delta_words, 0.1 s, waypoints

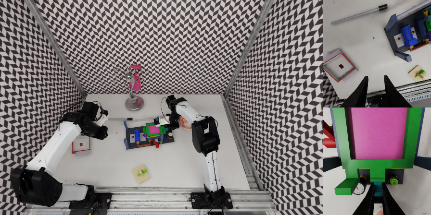R 42 825 501, -23 97 -4, -17 0 99, 16. L -325 712 392, 6 97 25, 97 0 -26, 34. Camera 880, -1 77 63, 100 1 0

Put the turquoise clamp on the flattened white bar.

R left 1 away 1 tipaway 1 tipleft 1 close 16 L tipaway 0 open 1
